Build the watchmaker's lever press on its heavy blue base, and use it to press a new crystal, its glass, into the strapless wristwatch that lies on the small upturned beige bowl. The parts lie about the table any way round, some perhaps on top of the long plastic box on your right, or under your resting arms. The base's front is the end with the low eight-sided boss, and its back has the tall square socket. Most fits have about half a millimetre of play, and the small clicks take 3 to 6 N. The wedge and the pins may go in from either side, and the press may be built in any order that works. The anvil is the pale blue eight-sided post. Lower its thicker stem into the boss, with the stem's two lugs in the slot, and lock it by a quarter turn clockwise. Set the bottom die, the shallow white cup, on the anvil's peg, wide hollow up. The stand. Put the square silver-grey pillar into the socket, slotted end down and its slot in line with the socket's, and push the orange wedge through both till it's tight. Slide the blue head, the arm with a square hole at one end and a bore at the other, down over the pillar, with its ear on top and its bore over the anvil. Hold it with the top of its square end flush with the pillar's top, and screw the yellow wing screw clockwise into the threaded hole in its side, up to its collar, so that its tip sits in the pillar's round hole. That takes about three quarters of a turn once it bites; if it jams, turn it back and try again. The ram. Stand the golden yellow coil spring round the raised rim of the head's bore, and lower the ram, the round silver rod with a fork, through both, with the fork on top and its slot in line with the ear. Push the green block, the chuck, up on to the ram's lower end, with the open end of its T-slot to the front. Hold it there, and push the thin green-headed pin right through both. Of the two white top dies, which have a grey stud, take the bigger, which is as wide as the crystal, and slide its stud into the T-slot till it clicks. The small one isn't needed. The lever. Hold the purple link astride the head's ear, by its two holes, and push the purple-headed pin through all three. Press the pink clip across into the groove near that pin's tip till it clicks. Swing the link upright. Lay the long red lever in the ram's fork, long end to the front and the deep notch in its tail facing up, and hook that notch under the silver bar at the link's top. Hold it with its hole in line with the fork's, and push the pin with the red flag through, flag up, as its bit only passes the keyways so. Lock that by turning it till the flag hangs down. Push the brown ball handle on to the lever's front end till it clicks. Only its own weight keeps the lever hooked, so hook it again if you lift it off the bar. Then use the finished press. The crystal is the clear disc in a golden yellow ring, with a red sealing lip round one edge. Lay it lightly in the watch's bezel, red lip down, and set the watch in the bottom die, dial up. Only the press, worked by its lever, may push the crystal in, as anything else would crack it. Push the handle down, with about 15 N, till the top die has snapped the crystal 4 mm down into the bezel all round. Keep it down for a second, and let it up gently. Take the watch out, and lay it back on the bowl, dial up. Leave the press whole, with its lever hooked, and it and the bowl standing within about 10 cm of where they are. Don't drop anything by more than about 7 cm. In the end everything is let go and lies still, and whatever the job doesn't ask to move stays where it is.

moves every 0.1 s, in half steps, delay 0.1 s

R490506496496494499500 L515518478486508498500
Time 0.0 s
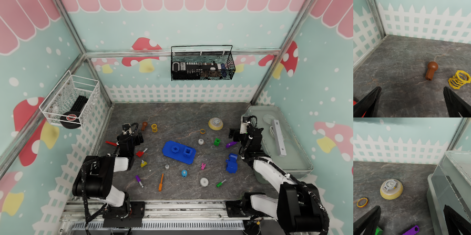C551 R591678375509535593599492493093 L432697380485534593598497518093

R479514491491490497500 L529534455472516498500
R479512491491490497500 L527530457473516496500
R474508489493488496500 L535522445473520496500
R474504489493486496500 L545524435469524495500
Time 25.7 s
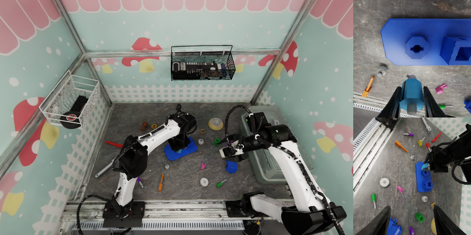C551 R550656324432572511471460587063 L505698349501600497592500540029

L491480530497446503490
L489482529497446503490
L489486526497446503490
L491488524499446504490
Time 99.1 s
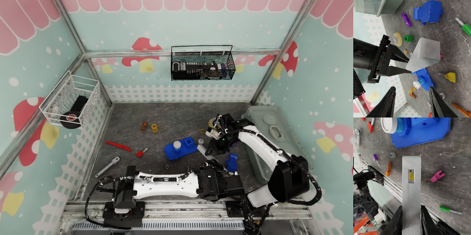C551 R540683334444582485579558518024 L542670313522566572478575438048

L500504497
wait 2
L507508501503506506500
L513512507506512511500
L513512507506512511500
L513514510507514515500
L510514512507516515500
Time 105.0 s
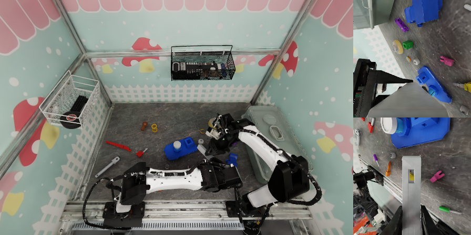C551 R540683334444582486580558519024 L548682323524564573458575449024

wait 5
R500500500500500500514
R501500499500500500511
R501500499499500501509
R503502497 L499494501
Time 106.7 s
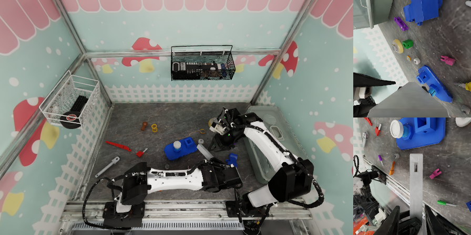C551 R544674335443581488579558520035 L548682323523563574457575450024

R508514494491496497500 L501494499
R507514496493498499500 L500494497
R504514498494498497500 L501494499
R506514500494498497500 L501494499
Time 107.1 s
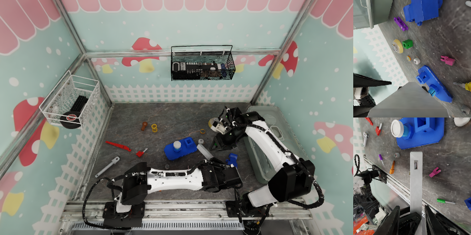C551 R545673335443581488579558520035 L548682323523563574457575450024

R504514501 L501494499
R504510501 L501494499
R503506500 L500494500
L500494500
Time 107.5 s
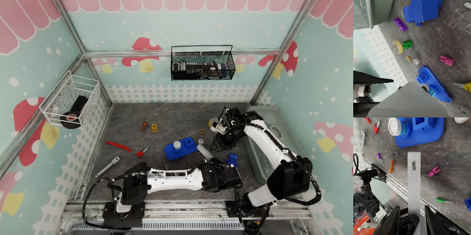C551 R546674335444581485579558519035 L548682323524563574457575449024

L500494500
hold
hold
hold
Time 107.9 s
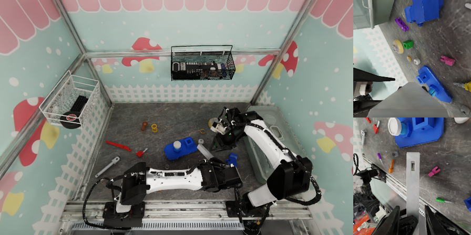C551 R546674335444581485579558519035 L548682323524563574458575449024

R507496501510498501500
R511492505520494505500
R521482504533492506500
R527474504544490509500
R528466502551490510525
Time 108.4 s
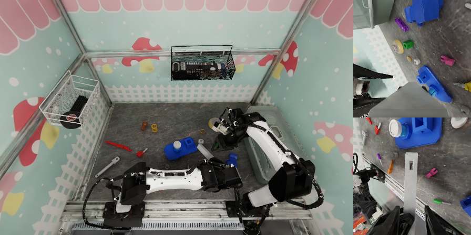C551 R548674335443581488578558522035 L548682323524563574458575449024

R530464504555488511525
R528466505555488511515
R526466505554486513500
R523464505554486513500 L496496504491498495490
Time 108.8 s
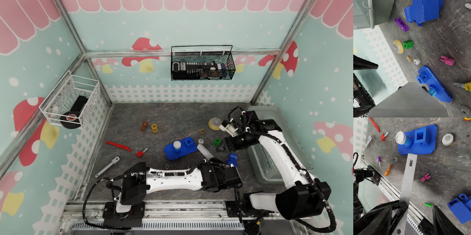C551 R554669334440580506576554538059 L548682323524563574458575449024

R523462505556486514500 L493490510484496488490
R521460504556484514500 L479478522474492478490
R521458504557484516500 L467466535468488472490
R520458502557484516500 L457462539465486470490
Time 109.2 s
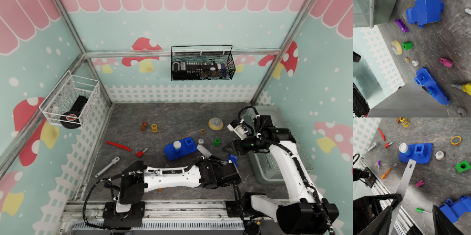C551 R561664334436573525572545554059 L547680325527567569464574443024

R521460501556484514500 L454470536465486473490
R518462501554484513500 L460486528466490478490
R516462501550486512500 L465498522466492481490
R513472501538490509500 L469500523463494481490
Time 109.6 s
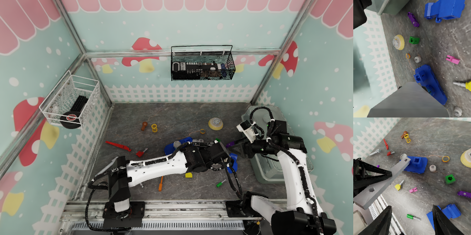C551 R566660334432562539568534565059 L540670333532571563483570430024

R511476500528494508500 L471496525463494478490
R501484499519494507500 L471484533461494474490
R496490496513494507500 L474472539461492468490
R490492496507494507500 L480462544460492464490
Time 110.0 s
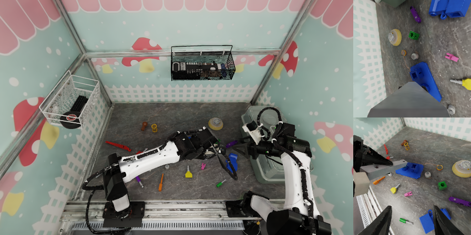C551 R570657335431556545567527569059 L533669341534577554495558419024

R491492497506496506500 L486452547461492460490
R491492497504498504500 L491452547462492458490
R491492497503498506500 L495458545461492460490
R494494497503498506500 L500470544461494460490
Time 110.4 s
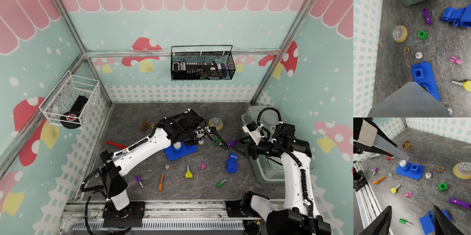C551 R569657334430555545566526571059 L527662352542578546514545412024

R496496499 L507482545458494460490
L512502542458494460490
L517514541457496461490
L519524532459496461490
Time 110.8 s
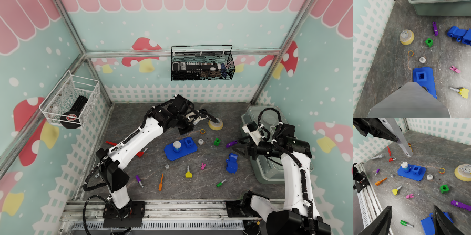C551 R568656334428553545564527572059 L522656362551576540531528409024

L523522528464496460490
L527526518469498463490
L530536512477502467490
L530546504484506476490
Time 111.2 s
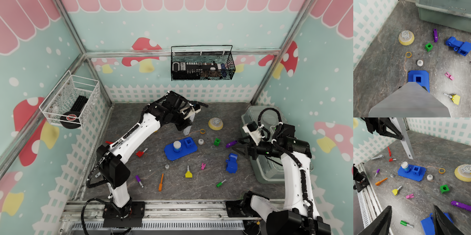C551 R568656334428552545564527572059 L520658367558574534541509410024

L530546501491508483490
L530534501495510485490
L528526502500510483490
L528518499501512484490
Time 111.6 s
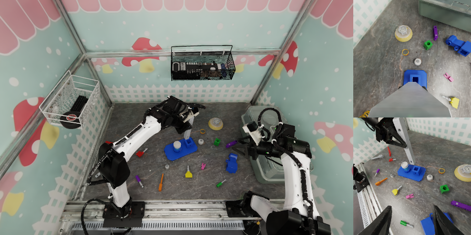C551 R568656334428552545564527572059 L520667368559575531543503410024

L525514497500510486490
L521508495500510486490
L521506495498510487490
L520508491498510487490
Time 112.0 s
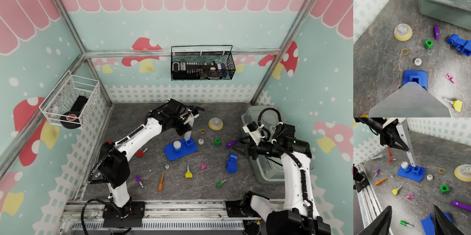C551 R568656334428552545564527572059 L521671368559574531544503410024

L520508491497512489490
L520508491497512489490
L520500491498512487490
L520498491498510487490
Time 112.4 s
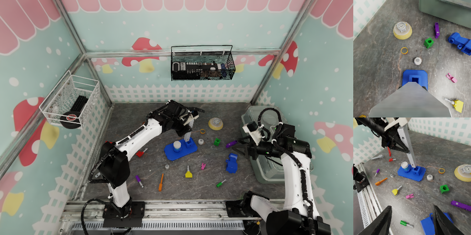C551 R568656334428552545564527572059 L521673368559575531544503410024

L520498491498510487490
L520494491498510487490
L518492492498510487490
L518490492498510487490
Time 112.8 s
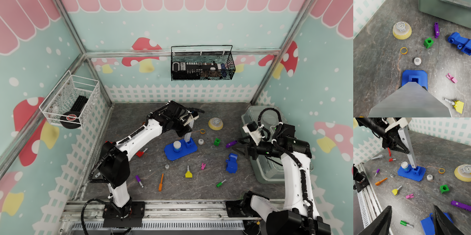C551 R568656334428552545564527572059 L521674368559574531543502410024

L513492493498508490490
L508496494498506496490
L503500497
hold
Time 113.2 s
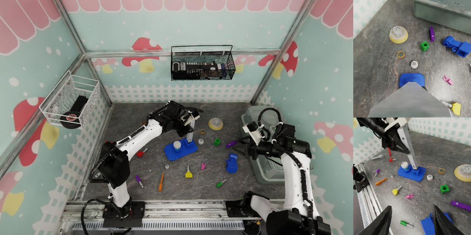C551 R568656334428552545564527572059 L523673367564571528540500408024

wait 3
L499506501
L497512500
L497512500
L497512500
L497510500
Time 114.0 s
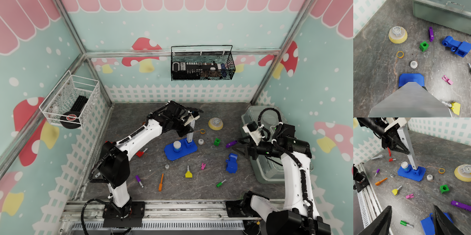C551 R568656334428552545564527572059 L523673366565571527539499408024

L499508501
L499508501
L499504501
hold
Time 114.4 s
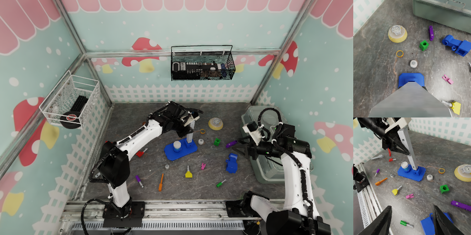C551 R568656334428552545564527572059 L523674366564572527539499408024

hold
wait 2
L499500501503498500490
L499502501
hold
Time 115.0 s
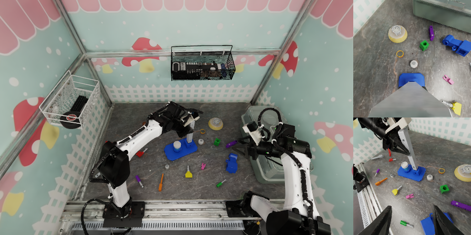C551 R568656334428552545564527572059 L523675366564572527539499408024

L499494501
L500492503
L499492501
L500494500
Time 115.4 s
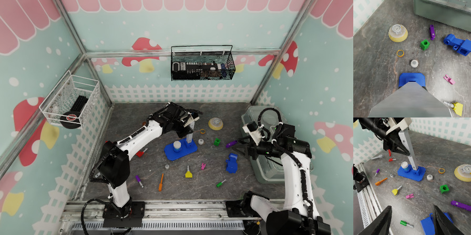C551 R568656334428552545564527572059 L523675367564572528540500408024

L500494500
L500496500
hold
hold
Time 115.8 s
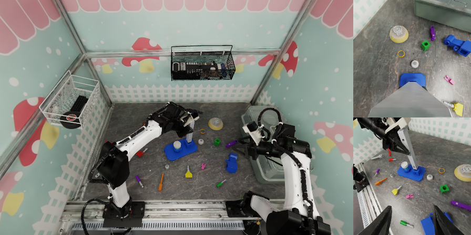C551 R568656334428552545565527572059 L523674367564571529540501408024

L501504499
L501504499
L501504499
L501506499
L501504499
L501504499
hold
L500504500
L501506501
L501508501
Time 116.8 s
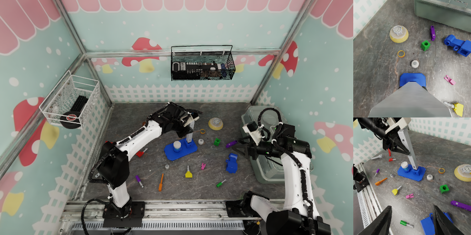C551 R568656334428552545565527572059 L522674367564571529540501408024

L501508501
L501510501
L501512501
L500512500
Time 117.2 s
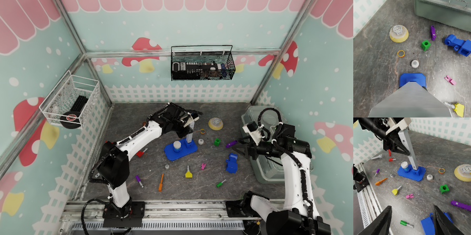C551 R568656334428552545565527572059 L522675367564571529540501408024

L500514500
L500512500
L500508500
L499504501
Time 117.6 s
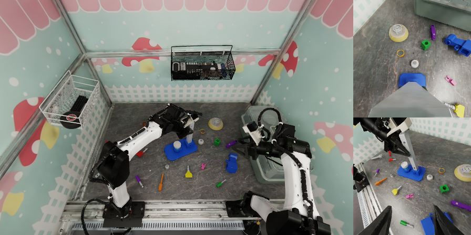C551 R568656334428552545565527572059 L523677367564571529541500409024

L499504501
hold
L500504500
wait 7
L501506501
L501510501
L501514501
L500516503
L500514503
L500510503
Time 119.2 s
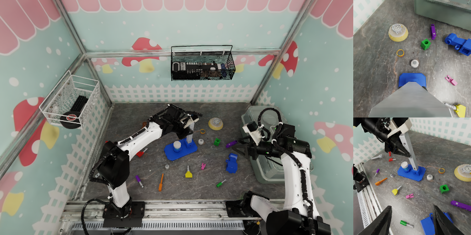C551 R568656334428552545565527572059 L523678367564571529540501408024

L500508503
L501506501
L501506501
L500506503
L500506503
L500506503
L501506501
L500506503
L500506503
L500506503
L501506501
L503508503
L502512504501500499490
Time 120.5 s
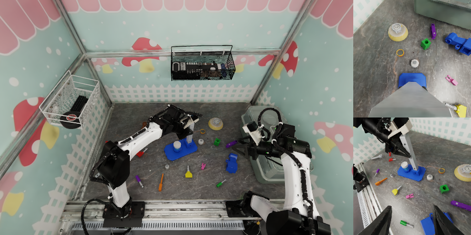C551 R568656334428552545565527572059 L523678367564571528540501408024

L502518504
L503522503
L503520503
L503516503
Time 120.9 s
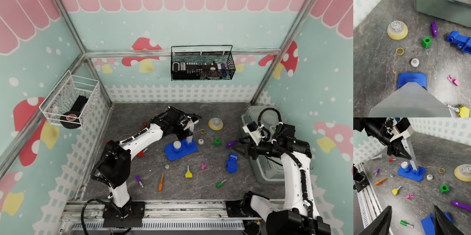C551 R568656334428552545565527572059 L523682367564571529540500408024

L503514503
L504510501499502499490
L503510500
L503510500
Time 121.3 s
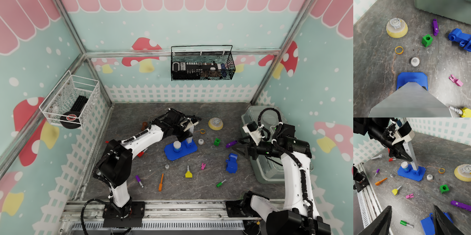C551 R568656334428552545565527572059 L523685367564571529540500408024

L501508499
L501504499
hold
hold
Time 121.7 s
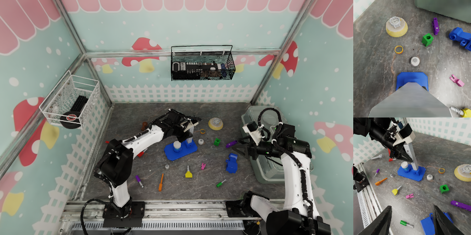C551 R568656334428552545565527572059 L523686367564572528540500408024

hold
L501502499500502500514
L500502497500502500511
L498504496499502501508
L491514486492500506500
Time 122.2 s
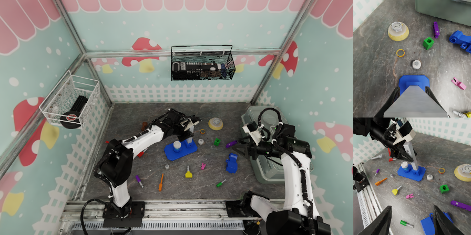C551 R568656334428552545565527572059 L524685368566569530540502408035

L481512479487500507500
L475506474487500507500
L460490467486500509500
L448474462489502509500
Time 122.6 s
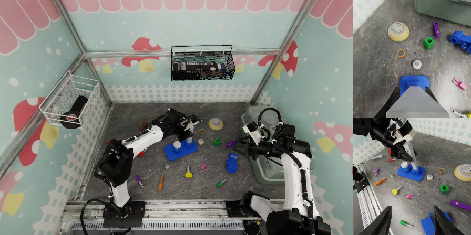C551 R568656334428552545565527572059 L523685368566569530540502408034

L451464462495506509500
L458466463496512510500
L467482465499516513500
L471492467496520516500
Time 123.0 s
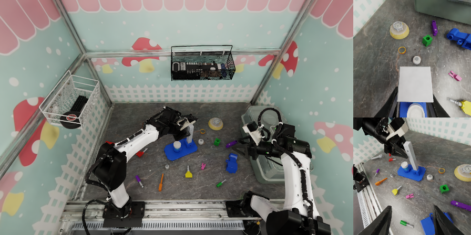C551 R568656334428552545565527572059 L518680366565570529538504407034

L475488468499522516500
L477480469500524514500
L474482464505526515500
L471486458505530518500
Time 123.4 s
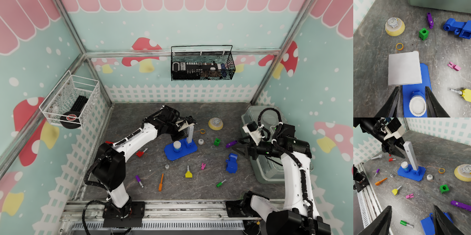C551 R568656334428553545565527572059 L515680364563574525528509404034

L466486448505536521500
L462482444509540522500
L457482437510544524500
L454486429512546525500
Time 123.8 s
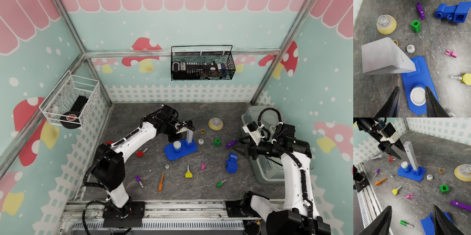C551 R568656334428553545565527572059 L512681360560578520514515402034

L454492423511546527500
L454498420511546527500
L451510415509544531500
L446522412508542532500
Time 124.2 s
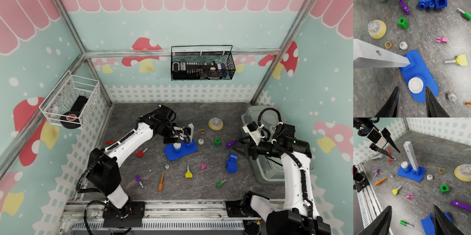C551 R568656334428553545565527572059 L507678353556581516488527404034

L445530407508544535500
L445530404508544535500
L445530404508544535500
L444530405509542534500
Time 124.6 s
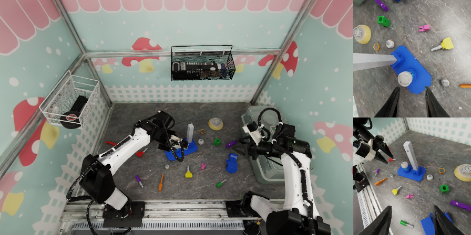C551 R568656334428553545565527572059 L502682342549586512465532412034

L443532407508542535500
L443534407508542535500
L443534409508542535500
L441536408508540535500
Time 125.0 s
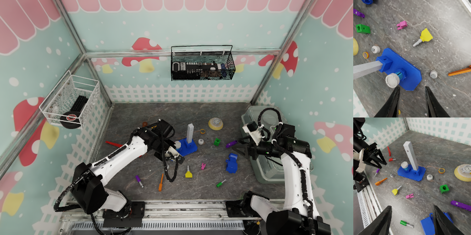C551 R568656334428553545565527572059 L497685332542590511446534423034

L440536409509540537500
L440536412509540537500
L440536418509540537500
L439538422511538538500
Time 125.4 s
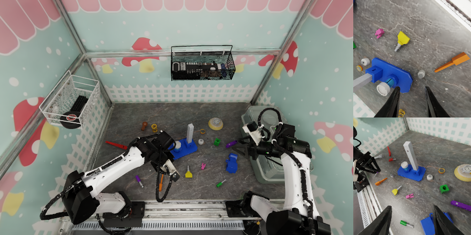C551 R568656334428553545565527572059 L492691319533594511425533443034

L439538425511538538500
L437538429511538538500
L439538436511536538500
L441538441512536539500
